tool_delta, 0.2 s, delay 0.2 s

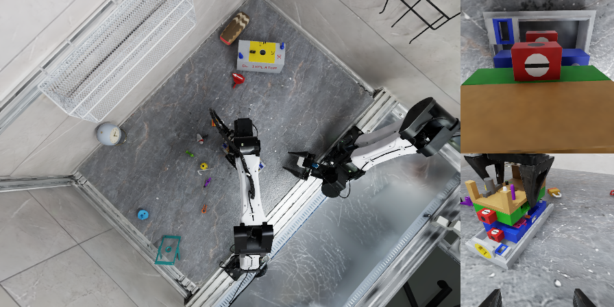R 229 856 34, -89 32 33, 35 0 94, 60. L 44 853 59, 0 100 -3, 74 2 68, 72. Camera 928, 0 100 7, 100 0 0

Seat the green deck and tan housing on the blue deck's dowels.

R500500500500500500499 L501503494498502501459
